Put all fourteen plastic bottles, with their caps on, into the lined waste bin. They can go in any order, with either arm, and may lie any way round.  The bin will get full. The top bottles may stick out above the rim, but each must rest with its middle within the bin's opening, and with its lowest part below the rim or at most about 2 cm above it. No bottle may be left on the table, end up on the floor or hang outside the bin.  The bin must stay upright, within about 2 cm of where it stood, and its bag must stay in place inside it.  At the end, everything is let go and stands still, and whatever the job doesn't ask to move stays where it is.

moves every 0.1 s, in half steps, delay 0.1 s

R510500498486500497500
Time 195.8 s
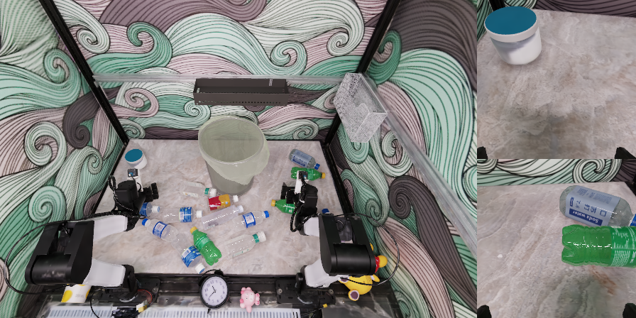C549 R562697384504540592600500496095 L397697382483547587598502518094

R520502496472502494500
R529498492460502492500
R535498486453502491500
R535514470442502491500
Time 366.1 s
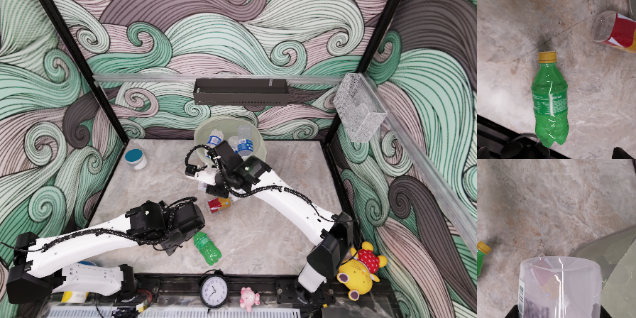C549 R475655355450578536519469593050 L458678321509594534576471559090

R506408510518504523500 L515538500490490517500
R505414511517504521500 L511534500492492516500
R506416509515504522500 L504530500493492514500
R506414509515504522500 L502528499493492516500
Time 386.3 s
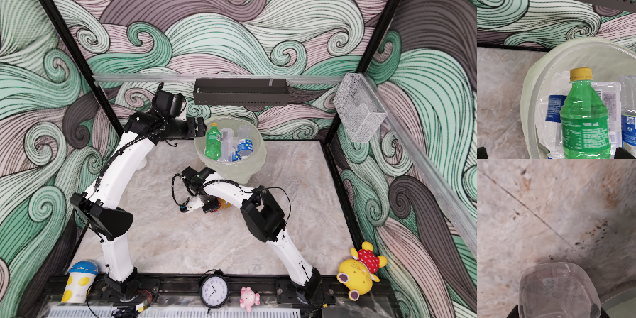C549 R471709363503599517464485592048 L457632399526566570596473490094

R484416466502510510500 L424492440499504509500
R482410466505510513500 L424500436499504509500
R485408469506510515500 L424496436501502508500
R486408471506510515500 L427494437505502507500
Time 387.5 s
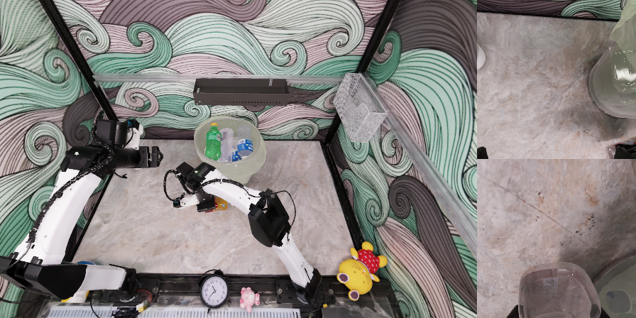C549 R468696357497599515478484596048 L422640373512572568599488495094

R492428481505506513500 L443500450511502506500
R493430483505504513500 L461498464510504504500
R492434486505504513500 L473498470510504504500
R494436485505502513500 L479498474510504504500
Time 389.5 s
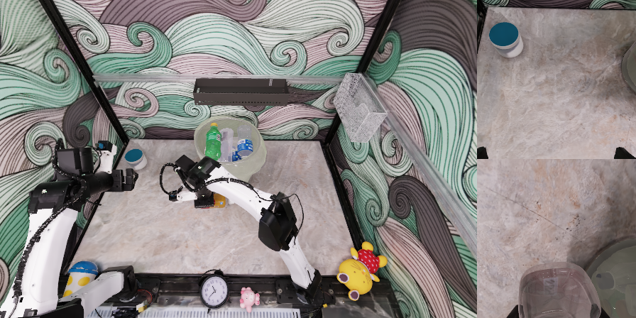C549 R467683354489598519484480597048 L404644357504569572600497497094

R501514502 L501496502
R501512502
R501512502
R501512502
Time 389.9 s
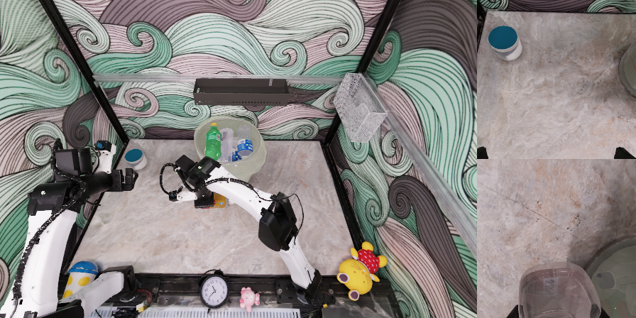C549 R467683354489598518485480597048 L404643357505568573600496497094

R501512502
R501512502
R501512502
R501510502
R501506502
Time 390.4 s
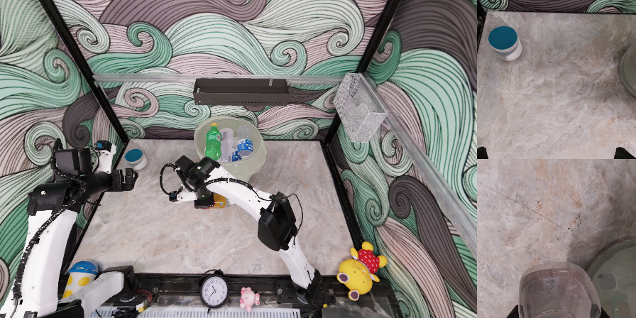C549 R467684354490598518484481597048 L404643358505568573600496497094

hold
hold
hold
hold
hold
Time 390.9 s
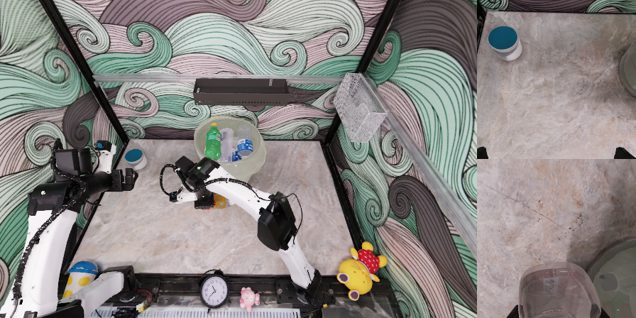C549 R467684354490598518484481597048 L404643358505568573600496497094

hold
R504466500498512512500
R508434499498522520500
R511402495498532531500
R515370494499538539500
R519346499500542548500
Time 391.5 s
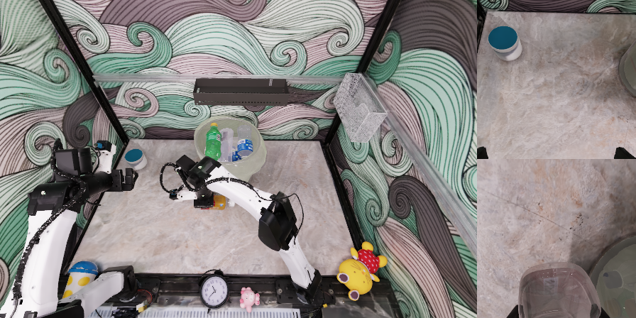C549 R468680354486597517496482598048 L404643358505568573600496497094

R520342501499542550500
R524352501496540549500
R524362501494540548500
R526368500494540548500
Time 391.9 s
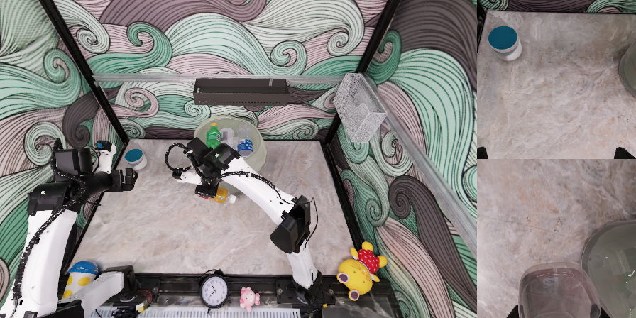C549 R470663356471593522518483597048 L404643358505568573600496497094

R526364500495540552500
R529360503498538553500
R529356508499538555500
R528358517501538556500
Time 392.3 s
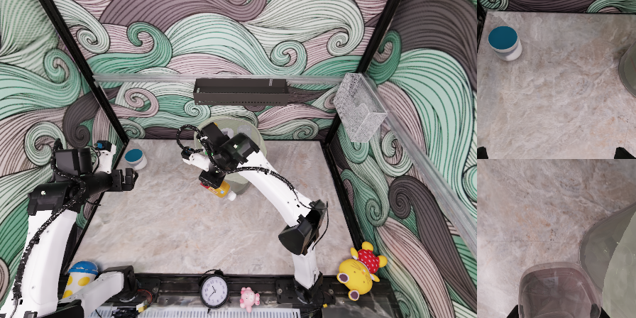C549 R474648359458587527540491591048 L404643358505568573600496497094

R530362520501536556500
R533366528501536556500
R530362535506534558500
R531360544509534559500
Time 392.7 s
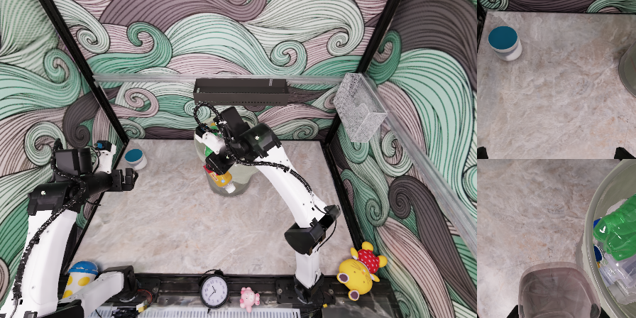C549 R479633364447577535558503581048 L404643358505568573600496497094

R533362549511534558500
R533366555515532557500
R533376564516532554500
R530404572513528547500
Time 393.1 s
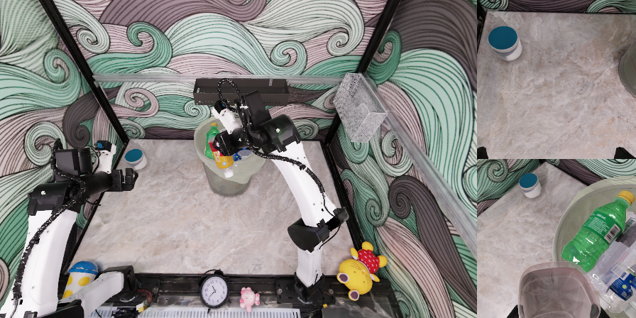C549 R486618375439562550572517567048 L404643358505568573600496497094

R528420579513526542500
R523438583513524536500
R521466582507522527500
R519484579505520522500
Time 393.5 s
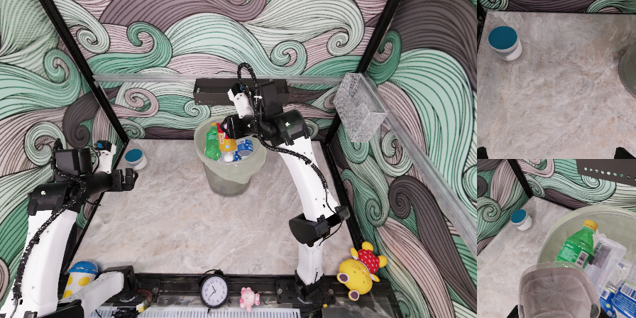C549 R491613386439553559578526557048 L404643358505568573600496497094

R519492574503518518500
R520508565499516513500
R520524559495514509500
R519530551493512505500
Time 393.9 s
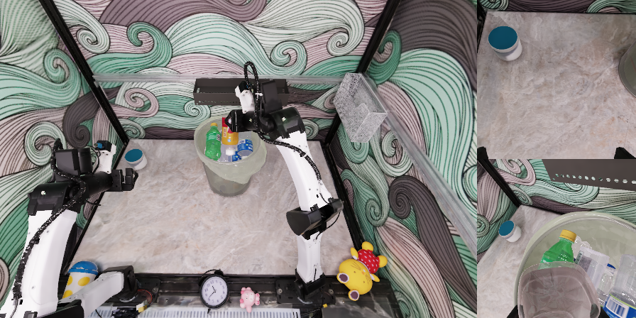C549 R494619397443554562582532547048 L404643358505568573600496497094

R514516535498508505500
R511516526497506503500
R509514518496504502500
R507512517496504502500
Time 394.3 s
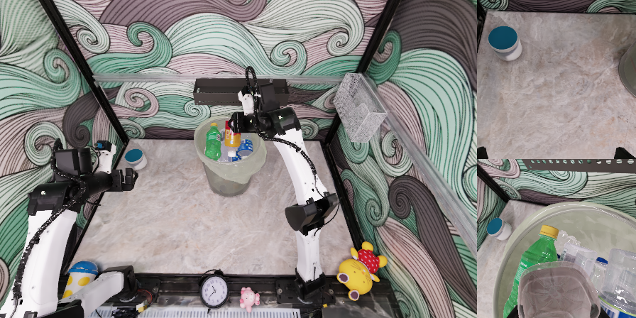C549 R496626401446559560584535541048 L404643358505568573600496497094

R509516516496504500500
R509510511496504502500
R509496507
R509492505501502502500
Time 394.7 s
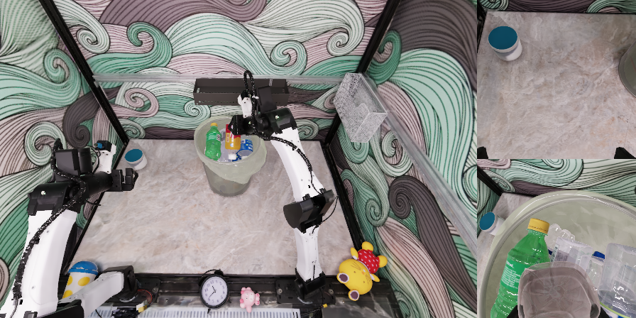C549 R496632403448564557585536538048 L404643358505568573600496497094

R509496505498502501500
R509498505498502501500
R508496503498502501500
R509494501500502500514
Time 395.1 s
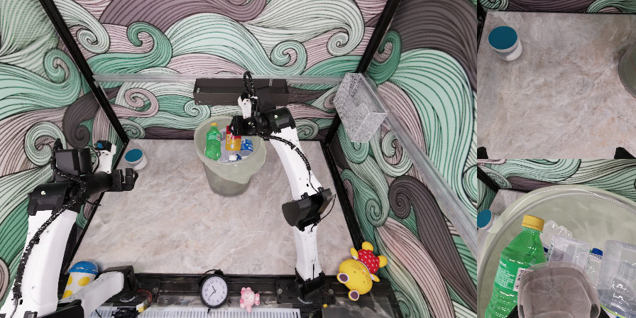C549 R497635404449566555586536537048 L404643358505568573600496497094

R507490501503502501514
R506484504503502503510
R506484504505502502500
R506482504506502504500
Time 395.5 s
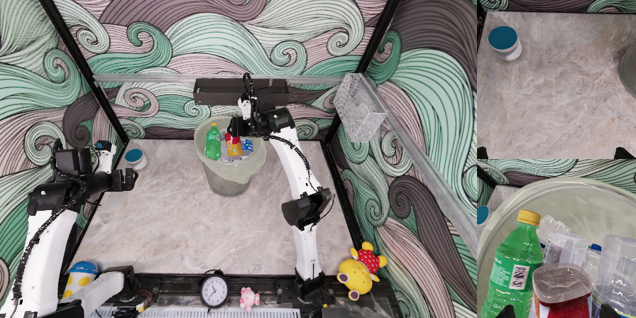C549 R497636403449567554586536536061 L404643358505568573600496497094

R506482504506502504500
R506478504506502504500
R506468504510502504500
R503468503510500504500
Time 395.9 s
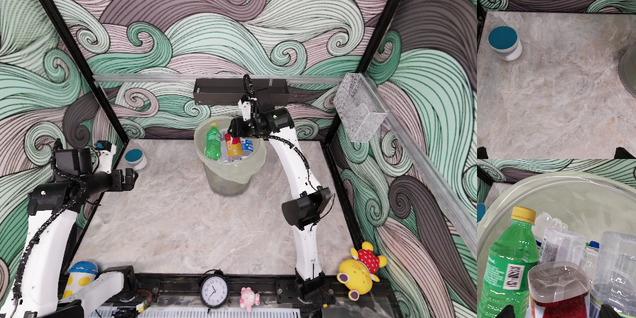C549 R497637404450568554586536535061 L404643358505568573600496497094

R500476500508500503500
R501480497
R502482495
R502486495
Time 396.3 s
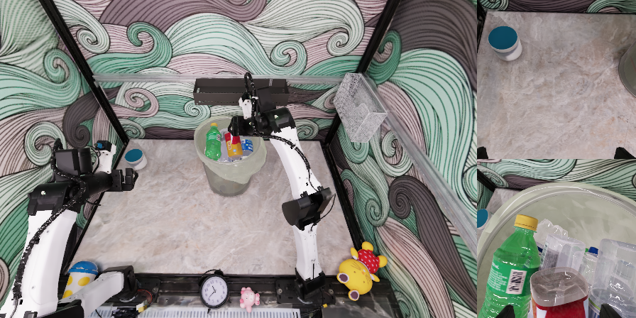C549 R497636405449566555586536536061 L404643358505568573600496497094

R500490496
hold
hold
hold
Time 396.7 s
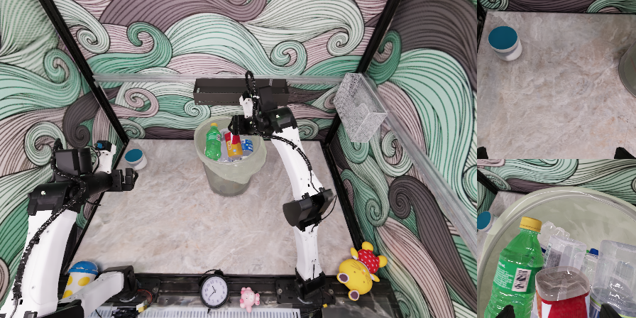C549 R498634404449565556586536536061 L404643358505568573600496497094

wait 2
R498504501
R498506501
R498508501
R500510500
